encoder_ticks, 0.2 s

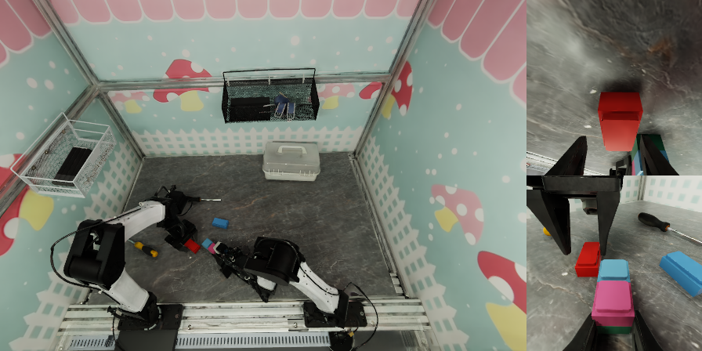R joints 67 133 36 83 13 3, 214 108 18, 57 79 -24, 81 -59 0, 31. L joints -12 98 57 -54 13 -65, 241 217 37, -15 -20 -97, 82 -58 0, 48. Camera -100 -79 898, 62 0 -79, -1 -100 -1
2811,3560,2463,2990,2197,2087,31,1911,3167,2694,1428,2199,1308,48

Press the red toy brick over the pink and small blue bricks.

2811,3560,2463,2990,2197,2087,0,1912,3194,2672,1489,2199,1311,48
